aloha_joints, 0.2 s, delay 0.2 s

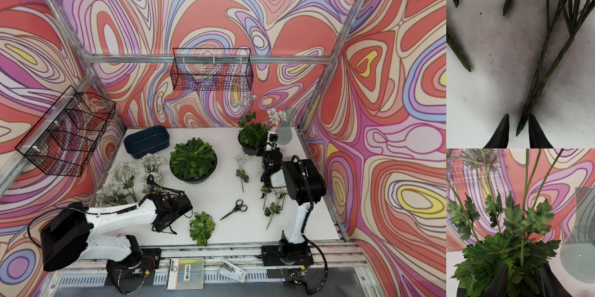R joints 7 111 41 74 6 5, 495 -270 162, 100 0 5, 0 -100 -8, 31. L joints -55 74 34 -52 -23 -95, 148 204 27, 29 25 -92, 64 -77 -1, 23. Camera -145 -34 857, 64 -2 -77, -2 -100 1
[-0.969, 1.297, 0.602, -0.908, -0.407, -1.655, 0.24, 0.118, 1.940, 0.716, 1.284, 0.106, 0.083, 0.33]

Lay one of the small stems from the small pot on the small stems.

[-1.008, 1.257, 0.689, -1.052, -0.412, -1.700, 0.24, 0.118, 1.940, 0.716, 1.284, 0.106, 0.083, 0.32]
